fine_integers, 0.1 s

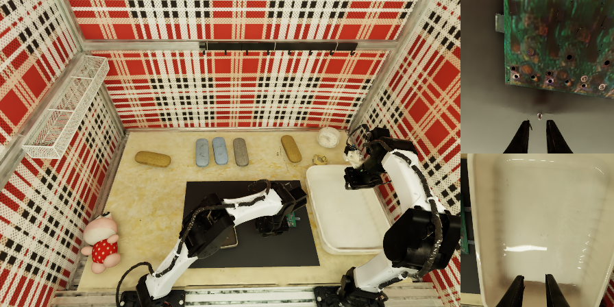R 314 -361 174, 16 2 -99, 9 -100 0, 20. L 206 -79 31, -5 1 -100, 11 -99 -2, 18. Camera -128 80 895, 64 -3 -77, -2 -100 1
31377,-36073,17435,-31192,-1439,-2484,1952,20619,-7858,3074,-31200,-1726,819,1845

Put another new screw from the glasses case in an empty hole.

31380,-36056,17435,-31171,-1449,-2513,1992,20524,-8017,3302,-31281,-2161,1228,1938
